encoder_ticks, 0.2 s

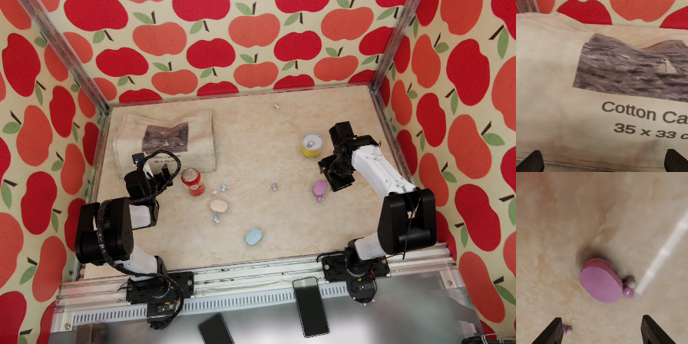R joints 6 83 58 -59 -6 77, 260 -259 90, 12 12 -98, -94 -32 -16, 60. L joints 6 92 21 46 0 -1, 381 340 61, 90 8 -43, 10 -99 2, 92. Camera -164 3 977, 48 -3 -88, -10 -99 -2
2112,2987,2709,1380,1976,2924,60,2117,3095,2284,2568,2053,2034,92

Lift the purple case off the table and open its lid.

2100,3052,2762,1312,1909,2748,60,2117,3095,2284,2568,2053,2034,92
